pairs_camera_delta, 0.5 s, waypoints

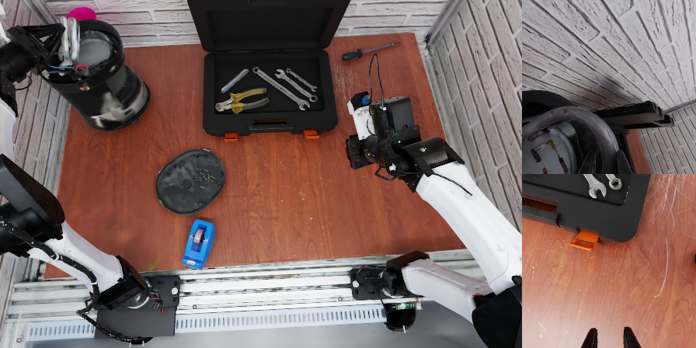R 217 -71 767, -19 -20 96, 95 -29 12, 18. L -429 -300 690, 52 -73 44, 56 -10 -82, 14. Camera 856, 1 -35 -94

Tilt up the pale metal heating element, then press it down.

R: position x=+0 y=+0 z=+0 rotation rx=+0.1 ry=-0.1 rz=+0.0 grip=+1 | L: position x=-5 y=-1 z=-2 rotation rx=+1.0 ry=-0.6 rz=-1.3 grip=-5
